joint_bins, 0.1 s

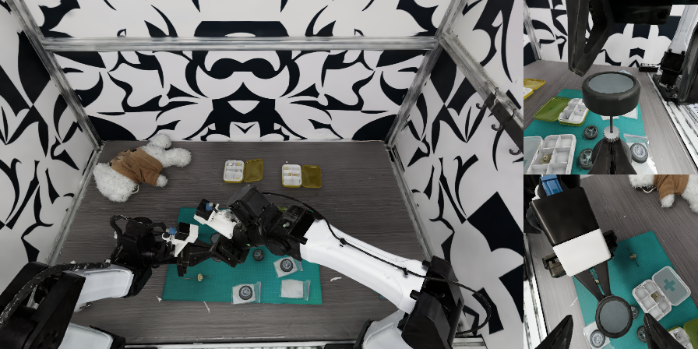R joints 54 86 75 -37 -10 -10, 222 49 222, 25 63 -74, 93 -38 -1, 62. L joints -16 84 20 51 66 10, 227 67 153, 7 -99 -11, -100 -8 6, 1. Camera -109 -33 892, 62 -3 -79, -2 -100 2

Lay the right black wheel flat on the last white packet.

128 128 129 127 129 128 174 128 128 128 127 128 129 0
